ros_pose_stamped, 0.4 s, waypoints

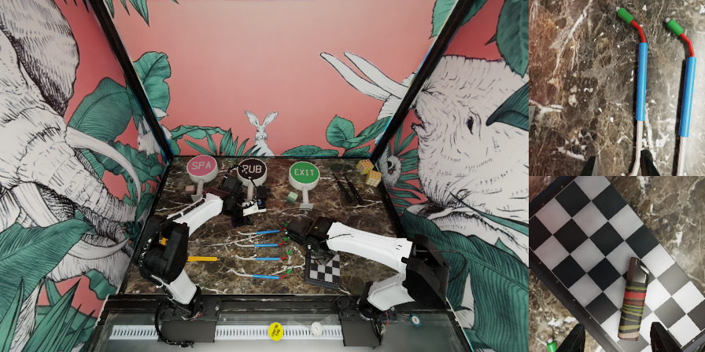R 176 -161 101, 23 -31 -92, -79 -62 1, 47. L 305 113 93, 11 -48 -87, -98 -17 -3, 30. Camera -118 60 892, 64 -1 -77, 0 -100 1
right_pose: {position: {x: 0.1756, y: -0.1608, z: 0.1011}, orientation: {x: 0.882, y: -0.428, z: 0.176, w: 0.091}}
right_gripper: {position: 0.0473}
left_pose: {position: {x: 0.3050, y: 0.1129, z: 0.0933}, orientation: {x: 0.738, y: -0.625, z: 0.204, w: 0.151}}
left_gripper: {position: 0.0299}

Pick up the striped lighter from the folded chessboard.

right_pose: {position: {x: 0.1566, y: -0.1629, z: 0.1054}, orientation: {x: 0.873, y: -0.447, z: 0.155, w: 0.118}}
right_gripper: {position: 0.0459}
left_pose: {position: {x: 0.2830, y: 0.1235, z: 0.0812}, orientation: {x: 0.721, y: -0.645, z: 0.183, w: 0.175}}
left_gripper: {position: 0.0295}
